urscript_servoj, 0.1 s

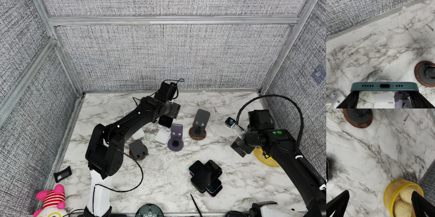R joints 6 68 54 -46 1 -42, 295 -281 169, 52 1 -86, 63 -68 37, 91. L joints -33 116 100 -32 -9 -4, 473 28 176, 63 -22 -74, -40 -91 -7, 71. Camera -140 57 896, 64 0 -77, -1 -100 -1
servoj([0.0988, 1.1785, 0.9446, -0.7999, 0.0261, -0.7383]) # right
rq_move(2) # right
servoj([-0.5749, 2.0301, 1.7413, -0.5592, -0.1604, -0.0749]) # left
rq_move(57) # left

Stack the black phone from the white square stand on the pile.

rq_move(0) # right
servoj([-0.5990, 2.0509, 1.9030, -0.7671, -0.1899, -0.1856]) # left
rq_move(98) # left
